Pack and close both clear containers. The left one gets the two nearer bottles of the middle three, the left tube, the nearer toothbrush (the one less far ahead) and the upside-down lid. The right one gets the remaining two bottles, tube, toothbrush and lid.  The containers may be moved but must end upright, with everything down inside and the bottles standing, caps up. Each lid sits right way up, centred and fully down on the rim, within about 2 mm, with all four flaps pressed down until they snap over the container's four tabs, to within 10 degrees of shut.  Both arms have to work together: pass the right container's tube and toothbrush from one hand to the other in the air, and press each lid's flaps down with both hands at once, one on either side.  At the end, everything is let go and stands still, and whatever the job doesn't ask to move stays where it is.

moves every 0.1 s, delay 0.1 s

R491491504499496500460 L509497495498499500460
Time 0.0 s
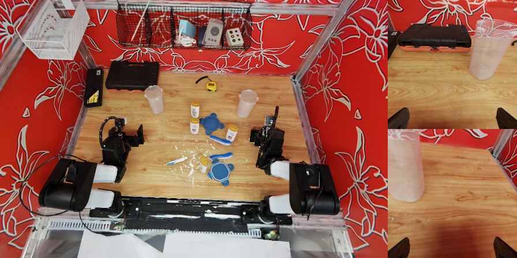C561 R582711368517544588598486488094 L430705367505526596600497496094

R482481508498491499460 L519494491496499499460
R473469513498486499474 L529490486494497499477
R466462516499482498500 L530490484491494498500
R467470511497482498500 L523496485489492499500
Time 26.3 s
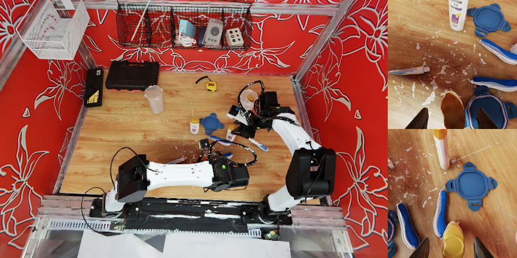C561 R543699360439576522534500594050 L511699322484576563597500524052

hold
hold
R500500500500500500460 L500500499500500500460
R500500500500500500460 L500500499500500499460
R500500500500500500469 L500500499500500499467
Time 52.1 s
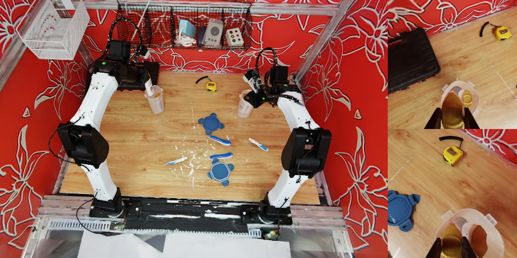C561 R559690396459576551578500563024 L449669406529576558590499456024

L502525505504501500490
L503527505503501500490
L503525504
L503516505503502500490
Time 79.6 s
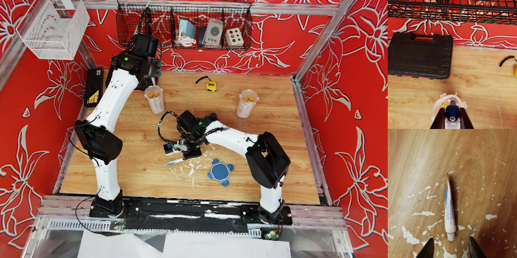C561 R488715334460591489469498595039 L455660410495572570600502506015

R498510498497499500500 L500508504497500498490
R498509498497499500500 L500507504
R498509498497499500500 L500506504
R498510498497499500500 L499507504
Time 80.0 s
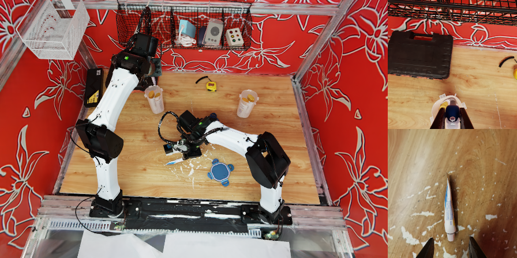C561 R488715334460591489469498595039 L455660410495572569600501507015

R498508498 L499507503
R498504499 L500505502
hold
hold
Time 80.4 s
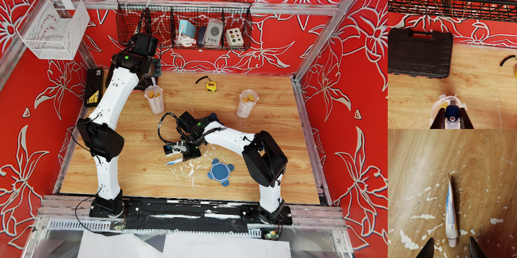C561 R487718334460591486468500595039 L455662411495574567600500507015

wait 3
L501502500500501499490
L503505501500503497490
L502505501500503497490
L500507501500502498490
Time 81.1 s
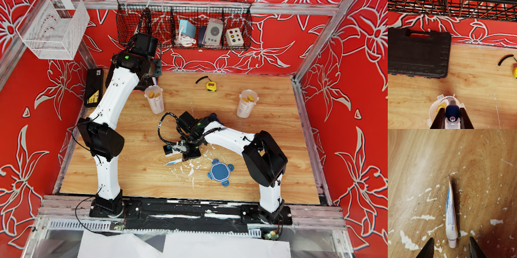C561 R487717334460590486468500595039 L456663411497574567600498506015

L499504501
L499501500
L499501500
L498500500
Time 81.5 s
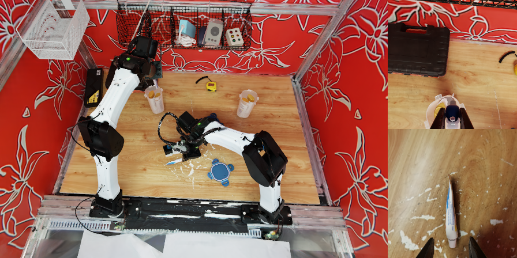C561 R487717334460590486468500595039 L456668412499576565600498505015

L498497499503500499490
L497494499504500499490
L498492499505500499490
L498492498505500499490
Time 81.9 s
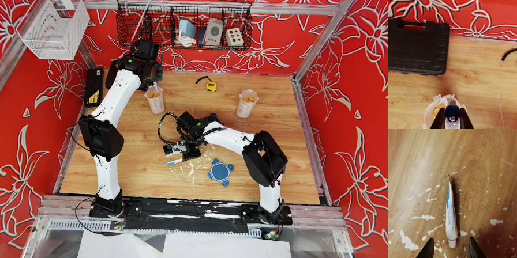C561 R487717334460590486468500595039 L456672412498577564600498505015

L498491498505500499490
L498490498505500499490
L498489498505500499490
L498490498505500499490
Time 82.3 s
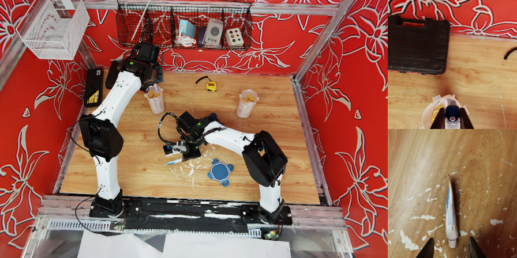C561 R487717334460590486468500595039 L456675412498577564600498505015

L498491498505500499490
L498490498505500499490
L498490498505500499490
L498491499505500499490
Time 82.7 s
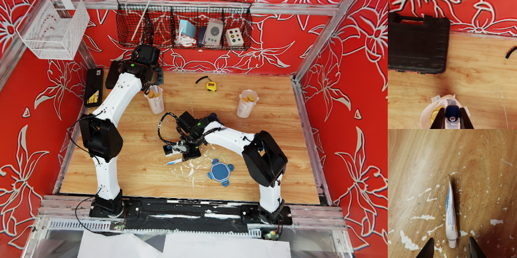C561 R487717334460590486468500595039 L456677412498577563600498505015

L498490499506500499490
L499490499506500499490
L499490499506500499490
L499488500506500499490
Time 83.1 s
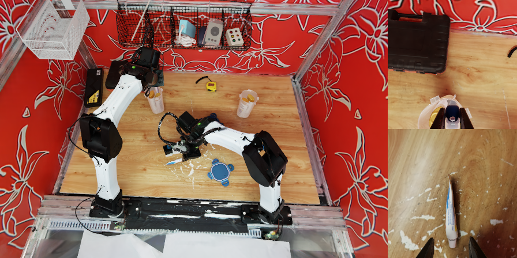C561 R487717334460590486468500595039 L456680412498577563600498505015

L499489499506500499490
L499490499506500499490
L498490499506500499490
L498490499506500499490
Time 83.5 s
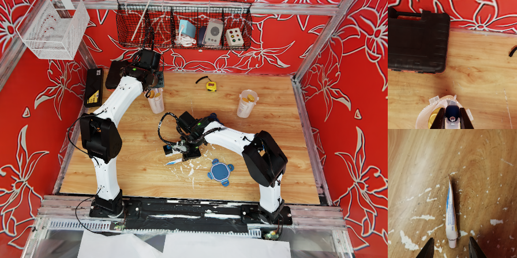C561 R487717334460590486468500595039 L456682412498577563600498505015

L498490499506500499490
L498489499506500499490
L498489499505500499490
R500499501501499500500 L498490499505500499490
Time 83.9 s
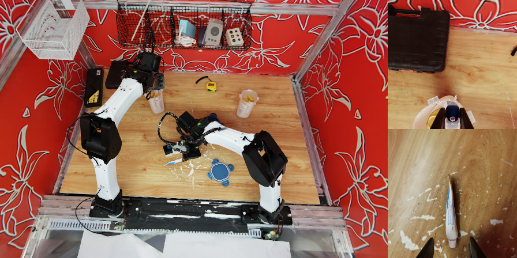C561 R487717334460590486468500595039 L456685412498577564600498505015

L498490499506500499490
R500502500501497501500 L498493498505500500490
R500505500500496501500 L498492499505500500490
R500506499500496501500 L497490499505500500490
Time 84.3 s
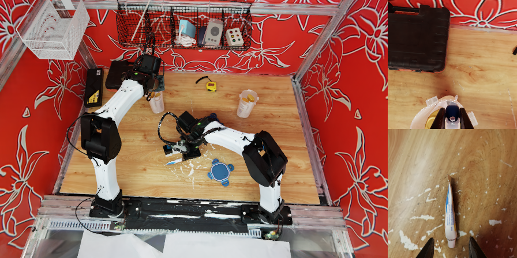C561 R487717334460590486467500594039 L456687412498577564600498505015

R500508499500496501500 L497491498505500500490
R499507499500496501500 L497493498505500500490
R499506500500497501500 L497492498505500500490
R499508500 L497491498506500500490
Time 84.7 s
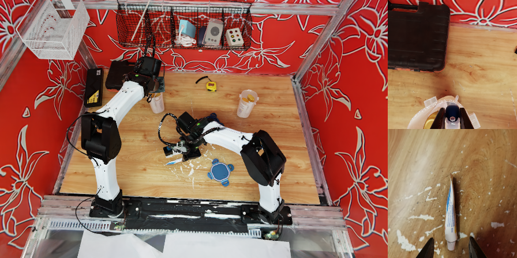C561 R487719334461591485463499593039 L456690412498577564600498505015

R499507500 L497491499506500499490
R499506501 L497490499506500499490
R499507500 L497490499506500500490
R500509500 L497491499505500500490
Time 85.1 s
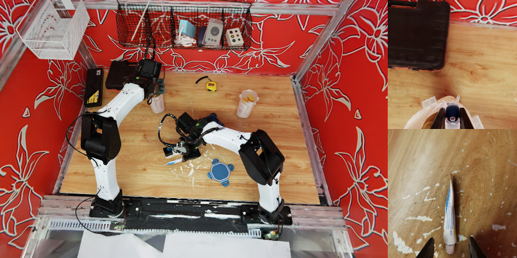C561 R487720334461591485462499593039 L456692412499577564600498505015

R501510499 L497491499505500500490
R502511498 L497492499505500500490
R502511497 L497495498505500500490
R502511497 L497494498504500500490
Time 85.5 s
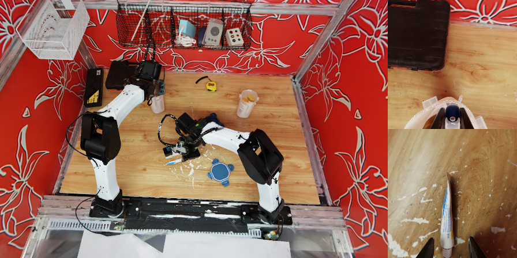C561 R486722335460591486462498593039 L456694412499576565600497505015

R503511497 L497493498504500500490
R504511496 L497494497503500500490
R504511495498500499500 L497497495
R504510495 L496498494
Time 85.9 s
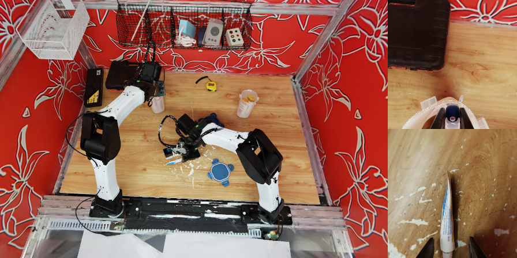C561 R486723334460591485462498593039 L456695412499576566600497505015

R503509496 L496498495
R504507497 L497498495
R503507497 L497498495
R504506497 L497498495
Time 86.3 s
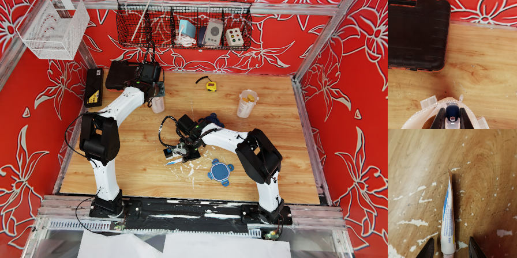C561 R486724334461591485462499593039 L455695412499575566600497505015

R504506497 L497498495
R504506497 L497498495
R503505497 L497498495
R501503498 L497498496
L498498497
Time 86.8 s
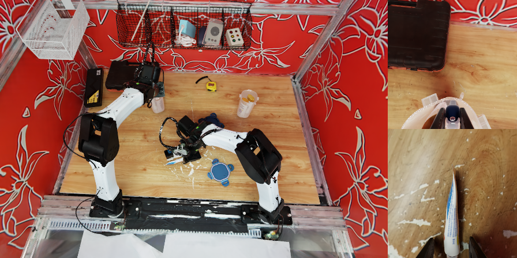C561 R487726333461591485462500593039 L455695411499574567600496505015

L498499498
L498498498
L498499498
L499499499
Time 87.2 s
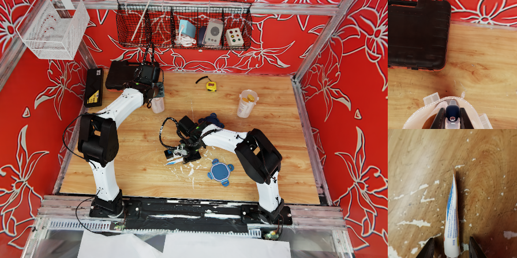C561 R487726333461591484462500593039 L455695411499574567600497505015

hold
hold
hold
R500500500499500500461 L500499501500500501514
R500500500499500500461 L500499501500500501507
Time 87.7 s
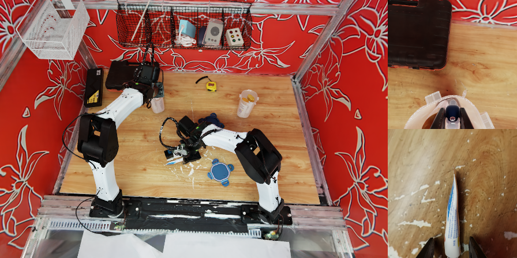C561 R487726333461591484462500592028 L455695411499574567600497505015

R500500500500500500483 L500499501500500501505
R500500500500500500487
R500500500500500500487 L502498501
R500500500500500500487 L502499501
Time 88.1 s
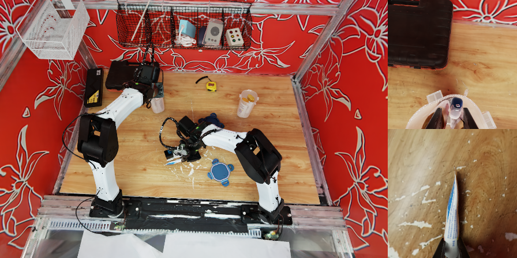C561 R487726333461590483462500592014 L454695410498575567600498505022

L502498502
R500492500 L502492501
R500484500 L502485501
R500474501502502501490 L502475502500500498500
R499463503504505503490 L502467501
R498458508509511507490 L506466494495497493500
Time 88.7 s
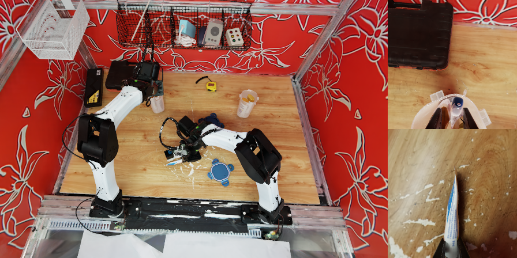C561 R488725332462591482462503593014 L454690411498575566600498505022

R498453513513516511490 L509471485490494488500
R501458518516520512490 L513479475485492484508
R500464523517522513490 L517491467481491482508
R498467528518524513490 L520503461478490481505
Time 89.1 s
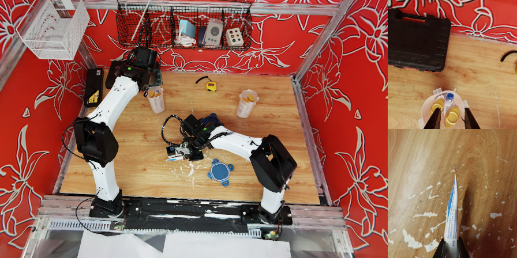C561 R489716333454589494474493596014 L455674409501576565599489511027

R497467530518524514490 L521509459476490481500
R496464532519525516490 L525511459475490481500
R496462533520525517490 L526512460475490481500
R495461533520525517490 L527514460475490481500
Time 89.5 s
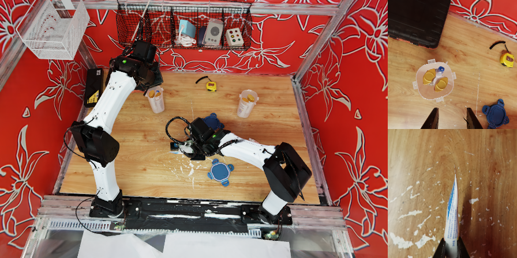C561 R492712337449585515496480598014 L459669398510585552594475523029

R495460533520525518490 L527516459475490481500
R495459533520526518490 L529516460475490481500
R497459533520526519490 L530514461476490481500
R498457533520526520490 L532513462477489480500
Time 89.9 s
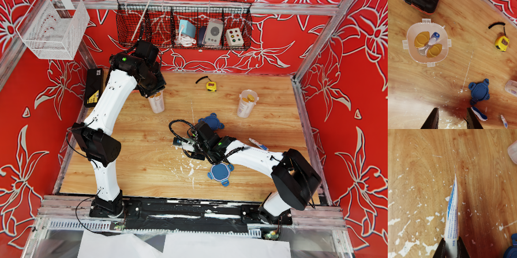C561 R493709343447577536518468593014 L465669387520591536587467537029

R499456533520526520490 L532512463478489481500
R498458528517521517490 L524510472483492485500
R498456527518521517490 L523510475485493487500
R500456526518520517490 L522508478488493488500
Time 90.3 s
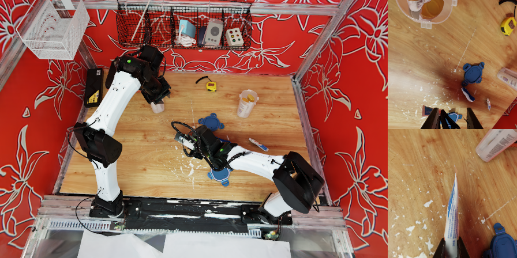C561 R494706348449567554538461584014 L472672378529593522578463550029

R501459523516518516490 L520507481490494489500
R503458523516518516490 L520507485493496491500
R503457523516518516490 L518506491496498493500
R503459521515518516490 L516507493498499495500
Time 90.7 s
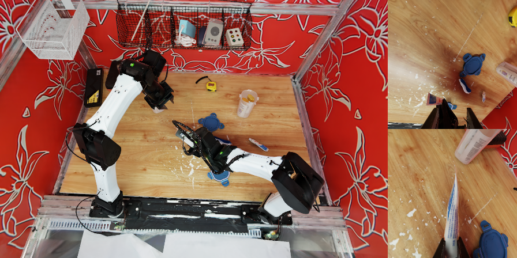C561 R495703352453558566551456574014 L476675373534593515573463557029

R502462519514516515490 L514506494498499496500
R503464517513514513490 L512505494498499497500
R504467516512513512490 L511504495499499497500
R504469516511512511490 L510505495499499497500
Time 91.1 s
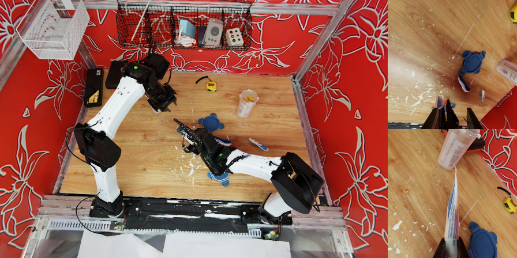C561 R496699356457550575561454565014 L479677372535592515573463558029

R504471515511512511490 L510505494499499497500
R503474512509510510490 L508503496499499497500
R502477510508508509490 L506502497
R501480507507506508490 L505501497
